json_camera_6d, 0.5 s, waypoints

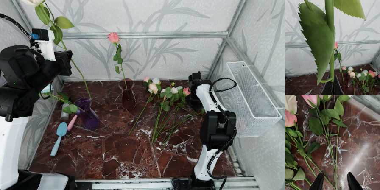R 309 74 914, 21 49 84, 50 68 -53, 39. L -268 -150 555, 24 -67 70, 97 12 -22, 2. Camera 882, 0 -63 -78
{"right": {"position": [0.309, 0.074, 0.914], "rotation": [0.837, -0.538, 0.103, 0.504, 0.682, -0.530], "gripper": 0.039}, "left": {"position": [-0.268, -0.150, 0.555], "rotation": [-0.066, -0.734, -0.676, 0.969, 0.115, -0.220], "gripper": 0.002}}

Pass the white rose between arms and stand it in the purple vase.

{"right": {"position": [0.318, 0.079, 0.911], "rotation": [0.844, -0.529, 0.087, 0.479, 0.670, -0.567], "gripper": 0.040}, "left": {"position": [-0.267, -0.150, 0.555], "rotation": [-0.066, -0.735, -0.675, 0.969, 0.116, -0.220], "gripper": 0.000}}
